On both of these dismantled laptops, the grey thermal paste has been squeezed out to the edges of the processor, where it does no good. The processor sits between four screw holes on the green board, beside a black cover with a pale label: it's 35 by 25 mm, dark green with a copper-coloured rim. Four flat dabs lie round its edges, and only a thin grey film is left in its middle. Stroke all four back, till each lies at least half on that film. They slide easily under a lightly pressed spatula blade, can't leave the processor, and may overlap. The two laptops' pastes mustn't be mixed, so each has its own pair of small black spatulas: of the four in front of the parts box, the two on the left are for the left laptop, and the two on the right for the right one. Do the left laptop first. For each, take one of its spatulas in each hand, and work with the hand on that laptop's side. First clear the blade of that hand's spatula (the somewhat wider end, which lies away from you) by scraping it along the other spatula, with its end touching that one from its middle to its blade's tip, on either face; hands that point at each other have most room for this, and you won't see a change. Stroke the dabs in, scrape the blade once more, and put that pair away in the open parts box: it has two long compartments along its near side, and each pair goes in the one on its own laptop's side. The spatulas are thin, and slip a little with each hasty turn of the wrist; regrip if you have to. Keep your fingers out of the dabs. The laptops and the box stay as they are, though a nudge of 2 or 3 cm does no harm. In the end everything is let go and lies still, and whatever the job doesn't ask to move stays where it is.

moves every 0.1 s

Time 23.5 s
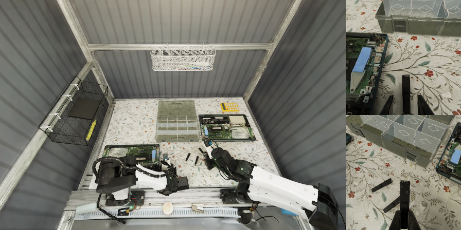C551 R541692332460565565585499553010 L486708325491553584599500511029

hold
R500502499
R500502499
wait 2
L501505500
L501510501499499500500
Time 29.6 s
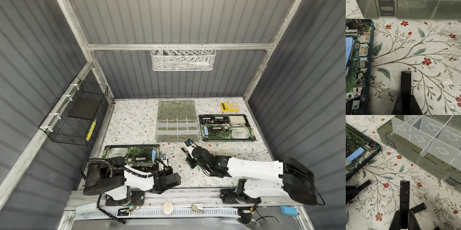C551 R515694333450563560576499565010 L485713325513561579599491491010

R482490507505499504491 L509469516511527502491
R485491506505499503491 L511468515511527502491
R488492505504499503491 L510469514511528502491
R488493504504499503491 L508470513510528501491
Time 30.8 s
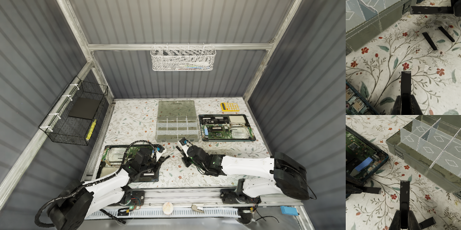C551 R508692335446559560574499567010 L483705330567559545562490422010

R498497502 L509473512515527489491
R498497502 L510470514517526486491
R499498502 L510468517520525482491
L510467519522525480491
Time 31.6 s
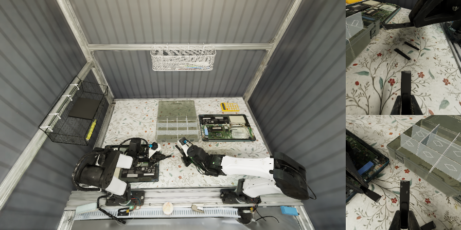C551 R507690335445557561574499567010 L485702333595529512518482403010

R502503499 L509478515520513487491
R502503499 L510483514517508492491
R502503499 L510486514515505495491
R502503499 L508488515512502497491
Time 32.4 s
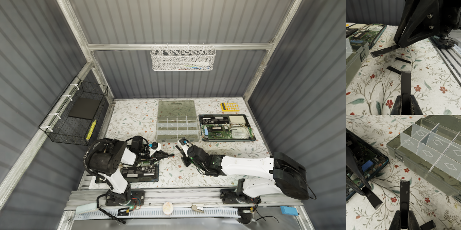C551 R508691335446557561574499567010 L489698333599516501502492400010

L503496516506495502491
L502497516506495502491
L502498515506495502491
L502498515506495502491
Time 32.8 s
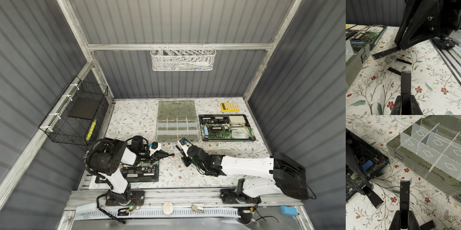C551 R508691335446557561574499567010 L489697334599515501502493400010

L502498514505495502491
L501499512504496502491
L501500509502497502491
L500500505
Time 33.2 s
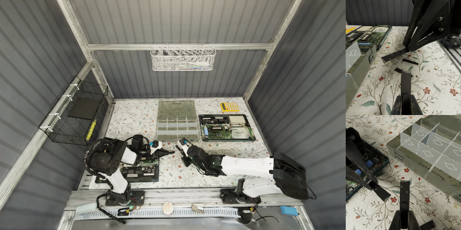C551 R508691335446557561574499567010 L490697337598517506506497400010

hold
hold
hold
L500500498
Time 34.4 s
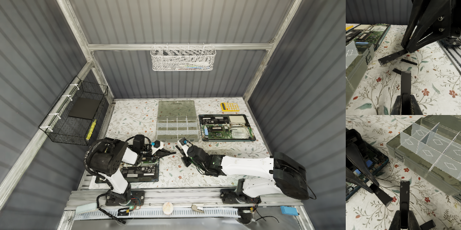C551 R508691335446557561574499567010 L492697336598518504505496400010

L511491508
L509492508
L507490508
L505488507
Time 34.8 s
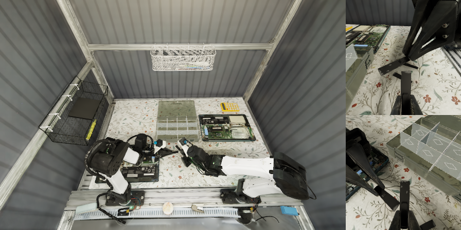C551 R508691335446557561574499567010 L495695337598518504505496400010

L503487507
L502488505
L501494503
L501495503
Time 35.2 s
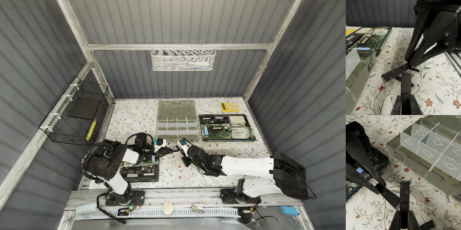C551 R508691335446557561574499567010 L495693338598518505506497400010

L501495503
L501495503
L501495503
L501495504
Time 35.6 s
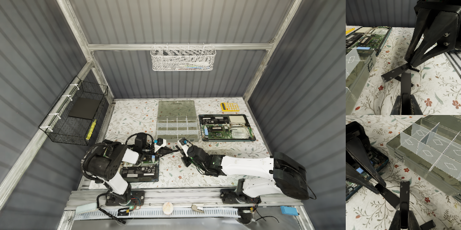C551 R508691335446557561574499567010 L495693338598519505506496400010

L501496504
L501496503
L500496503
L500496502
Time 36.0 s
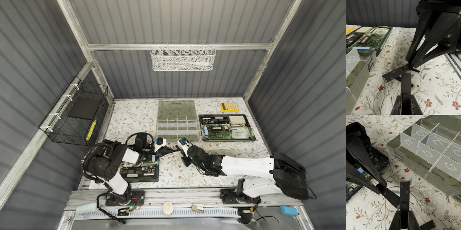C551 R508691335445557561574499567010 L495693338598518505506495400010

L500497502
L500497502
L500497502
L500497502
L500497501
L500498501
R500502499 L500498501
R500502499 L500498501
R501502499
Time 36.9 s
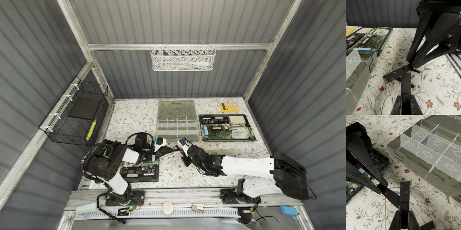C551 R508690335445557562574499567010 L495693338598518506506496400010

R501502500 L497498503501499499491
R501502500 L494498506501498499491
R501503499 L492498509501496500491
R501503499 L490499511501495500491
R502504499 L489499511500495500491
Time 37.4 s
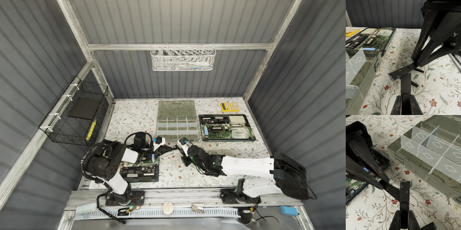C551 R507690336444556562574500567010 L494692341598518509510497401010

R502504499 L488500511500495500491
R502505499 L488500511500495500491
R503505499 L488500511500495500491
R503505499 L488500510499495500491
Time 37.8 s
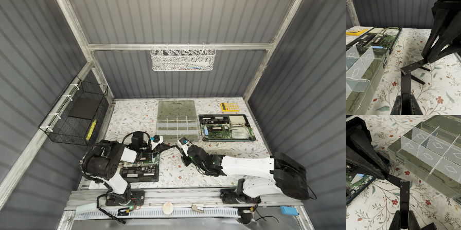C551 R507690336444555562574500567010 L490692344597518514515498401010

R503505499 L488500510499495500491
R503505499 L488500510500496500491
R502505499 L488499510500496500491
R501503499 L487499508497495502491
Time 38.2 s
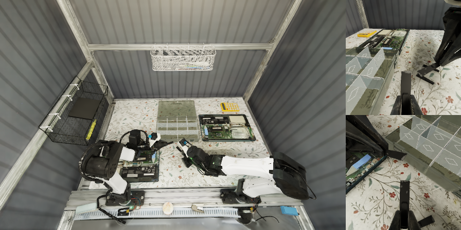C551 R509694334448561560574497567010 L487689349596516521521502402010

R495492503502501504491 L486506500491494504491
R492486505503501507491 L480511497483491509491
R492486505503501507491 L474516498477488513491
R492486505503501507491 L469521499473485515491
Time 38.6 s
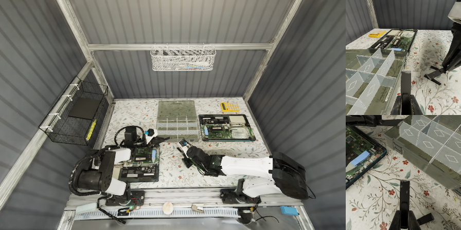C551 R510694334448562559574497567010 L481683352593520529529503404010

R493487504503501506491 L468527496469484517491
R494489504503501505491 L467534492465483517491
R497492503502501503491 L467534490464483517491
R498494502 L466532489465483517491
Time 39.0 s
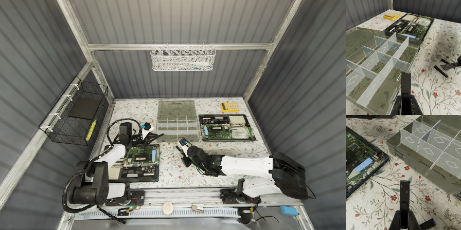C551 R508692335446558561574498567010 L472682356584538540546492411010

R500496501 L466531487466483517491
R500497501 L467530485466483517491
R500497501 L467529483467483517491
R500497501 L470528480467483517491
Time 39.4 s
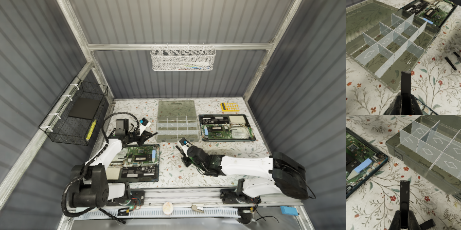C551 R508692335446558561574498567010 L464682359572554544560485421010

R499497500 L472528477467483516491
R499497500 L476529472467482516491
R499497500 L479529468467482516491
R499498500 L481529465468481516491
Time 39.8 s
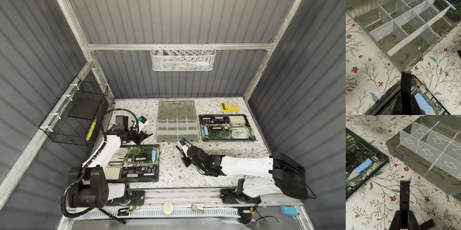C551 R508692335446558561574498567010 L457684358554573542575481437010

R500498501 L484527463468481516491
L484526462469481517491
L483525462469481517491
L481526461469480518491
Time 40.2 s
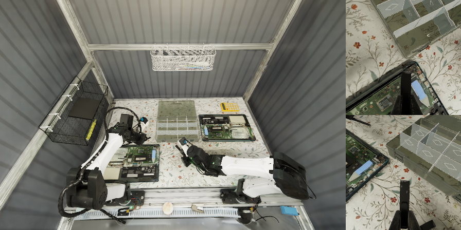C551 R508691335446557562574498567010 L455686353538585536587481454010

L480526461469480518491
L480528460468480519491
L479528459467480519491
L479526458467480520491
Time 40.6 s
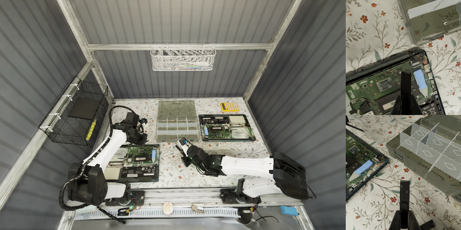C551 R508691335446557562574498567010 L453688350522594525595486472010

L478524456468480520491
L478522455468480520491
L477520454468480521491
L477520455469482520491
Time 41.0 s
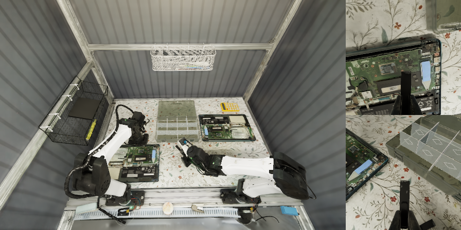C551 R508691335446558561574498567010 L451692346507599511599494491010

L478519456471484519491
L479516459475489516491
L481515463479492514491
L483514466481495512491
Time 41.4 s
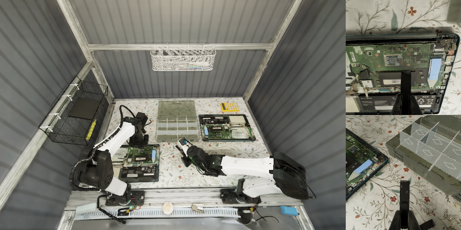C551 R508691335446558561574498567010 L449694343500600502600500502010

L485516467482496511491
L485516467482498510491
L486517467482499509491
L486519467483499509491
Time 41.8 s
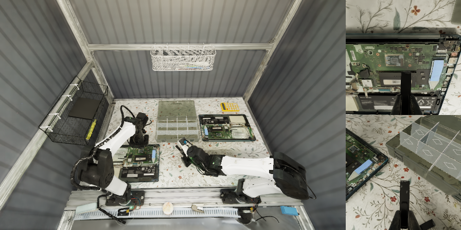C551 R508691335446558561574498567010 L449695343498600501600501505010

L486518467483500509491
L486517466483500509491
L486515466483500509491
L486515466483500509491
L486515466482500509491
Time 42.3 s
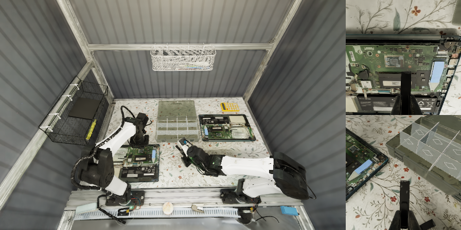C551 R508691335446558561574498567010 L449696343498600500600502505010

L486515466482500509491
L487512468484500508491
L489505473487500506491
L492500480491500504491
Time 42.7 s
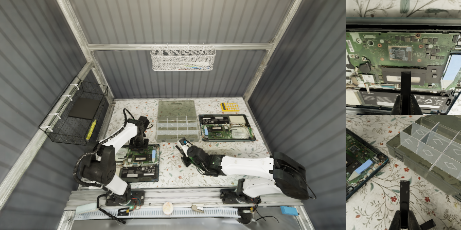C551 R508691335446558561574498567010 L447700338492599490600508505010

L495498486494500502491
L497499490495500501491
L498499494497500500491
L499500497
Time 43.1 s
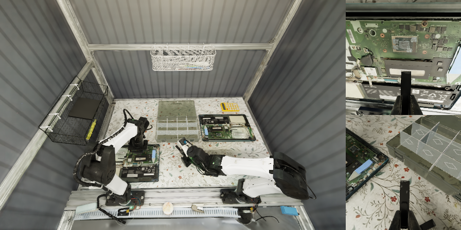C551 R508691335446558561574498567010 L446700335491599486599510504010

hold
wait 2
L502501510504499498491
L503502518508499498491
L503503522509498497491
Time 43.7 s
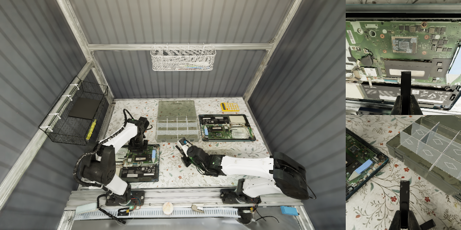C551 R508691335446558561574498567010 L446700336491599487599510504010

L502504525510498497491
L502504524509498497491
L502504523509498497491
L502504521508498498491
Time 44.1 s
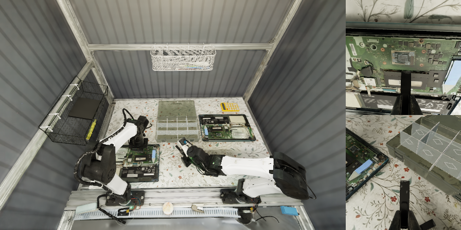C551 R508691335446558561574498567010 L446701340493599493599508507010

L502503520508498498491
L502503518507499498491
L501505515505499498491
L501507512503499499491
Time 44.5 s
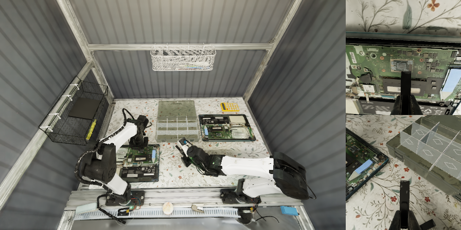C551 R508691335446558561574498567010 L446702343493600496599507508010

L501506509
L501503508
L501501508503499499491
L501500509504499499491
L501500509504499499491
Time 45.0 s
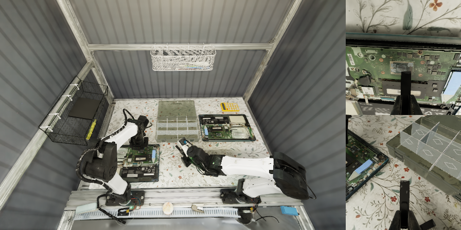C551 R508691335446558561574498567010 L446703343493600495599507508010

L501500509504499499491
L501500507503499499491
L501500505
L500500503
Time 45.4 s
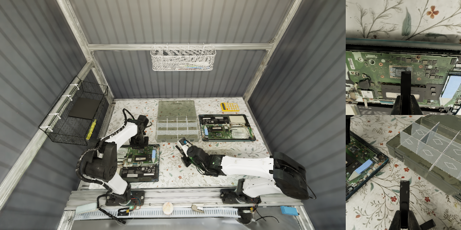C551 R508691335446558561574498567010 L446703345494600497599506508010

hold
hold
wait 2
L501502500
L501505500498500500491
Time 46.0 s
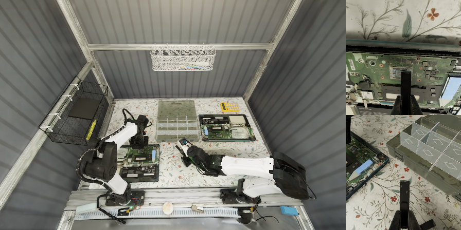C551 R508691335446558561574498567010 L446704345494600498599506509010

L501505500
L501503500
L501502500
L501502500
L501502500
L501502500
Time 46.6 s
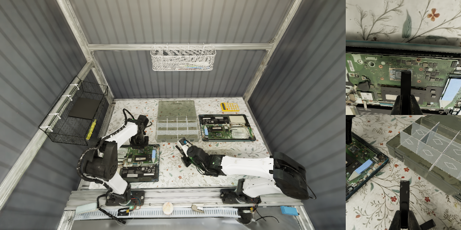C551 R508691335446558561574498567010 L446704345494600497599507509010

L501502499
L501502499
L500502499
L500502499
L500502499
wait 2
L497502498
L495501496498499500491
L493501494497498501491
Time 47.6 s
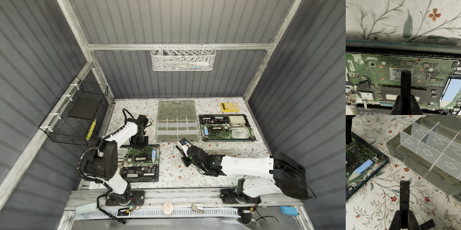C551 R508691335446558561574498567010 L446704345494600496599506510010

L491501493496498501491
L491501491495498501491
L492501490495498501491
L495501491496499501491
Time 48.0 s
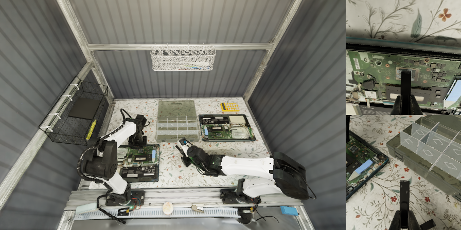C551 R508691335446558561574498567010 L443704345494600495599507513010

L497501492496500501491
L498501492497500501491
L498501493497500501491
L498501493
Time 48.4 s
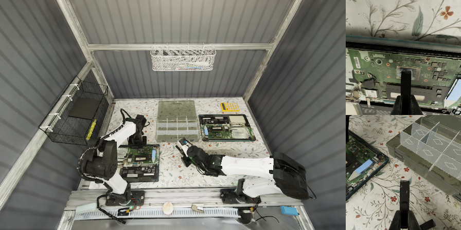C551 R508691335446558561574498567010 L443704344494600494599507513010

L498501494
L498501495
L499501496
L499501498
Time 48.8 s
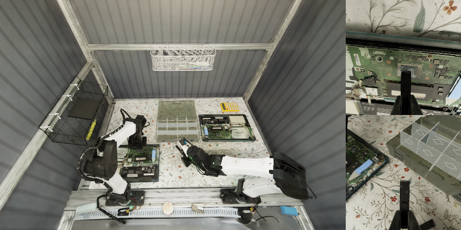C551 R508691335446558561574498567010 L443704343493599492599508512010

L499501498
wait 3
L500489502506500499491
L500478505511500498491
L499478506511500498491
L498479510511499498491
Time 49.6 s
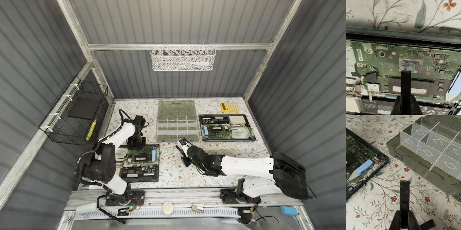C551 R508691335446558561574498567010 L443702342494600495599507513010

L495488510507497499491
L493494509504497499491
L493496509504497499491
L494497509503498500491
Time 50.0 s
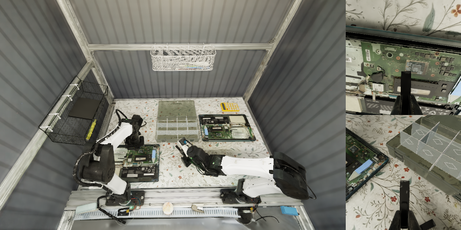C551 R508691335446558561574498567010 L440702342494600495598507517010

L498500508502499500491
L500501507501500500491
L501502507501500500491
L501499508
